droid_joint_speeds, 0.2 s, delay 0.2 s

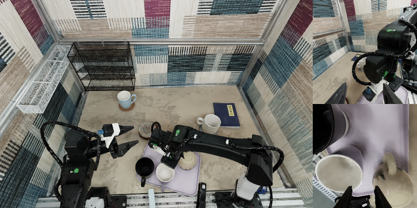R joints 65 100 84 -69 1 6, 151 -3 127, 3 6 -100, 85 -53 0, 35. L joints 0 33 40 -11 70 11, 173 147 341, 35 -94 -3, -93 -34 -10, 55. Camera -120 60 883, 63 -1 -78, -3 -100 -1

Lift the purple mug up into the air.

[0.01, 0.06, -0.26, 0.32, 0.00, 0.01, 0.64, 0.00, 0.00, 0.00, 0.00, 0.00, 0.00, 0.41]
